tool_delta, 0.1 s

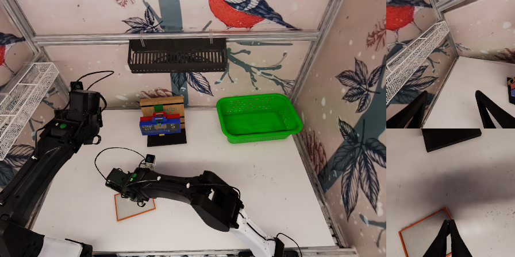R -179 806 383, 1 84 55, 98 9 -15, 3. L -398 541 507, -58 44 69, 81 35 46, 83. Camera 876, -1 77 63, 100 1 0

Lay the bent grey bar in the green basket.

R531513498506492506497 L500500500500500500501
